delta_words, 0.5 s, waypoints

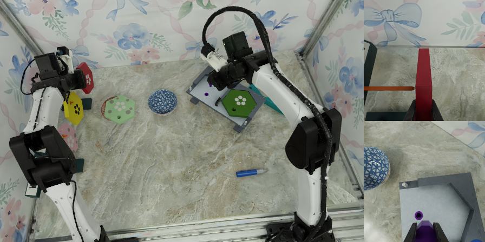R 93 686 532, -43 81 41, 71 2 71, 19. L -412 717 575, 0 67 74, 99 -7 7, 15. Camera 853, -2 88 47, 100 2 0

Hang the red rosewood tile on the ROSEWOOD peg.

R left 5 down 15 near 1 tipnear 2 cw 1 tipright 1 close 19 L down 2 tipaway 0 close 15
